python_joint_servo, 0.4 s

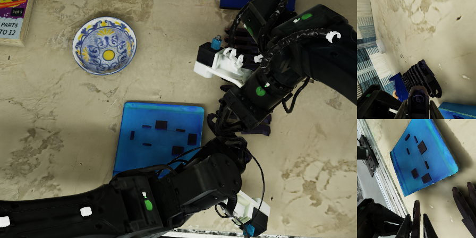R joints 31 107 77 -60 -40 -15, 236 -39 100, -34 56 -75, 59 -50 -64, 17. L joints -70 90 44 4 -23 82, 197 -55 95, 59 -52 -63, -34 55 -77, 27. Camera 3 2 860, 31 4 -95, 1 -100 -4
right.servo_j([0.540, 1.860, 1.341, -1.056, -0.703, -0.268])
right.gripper.move(0.017)
left.servo_j([-1.228, 1.570, 0.770, 0.069, -0.401, 1.439])
left.gripper.move(0.027)

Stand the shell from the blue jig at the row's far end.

right.servo_j([0.542, 1.860, 1.340, -1.051, -0.698, -0.262])
right.gripper.move(0.000)
left.servo_j([-1.229, 1.569, 0.771, 0.064, -0.403, 1.437])
left.gripper.move(0.048)
